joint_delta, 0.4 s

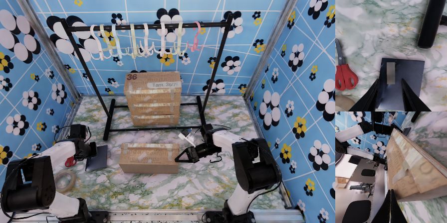R joints 13 98 52 -51 -73 -33, 218 -91 136, -24 93 -29, 50 -14 -85, 0. L joints 8 86 41 -24 -3 -7, 301 354 38, 35 10 -93, 27 -96 0, 43. Camera -118 -51 879, 64 1 -77, 0 -100 -1

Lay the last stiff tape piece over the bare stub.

R502499492527524505500 L499498497515500496501
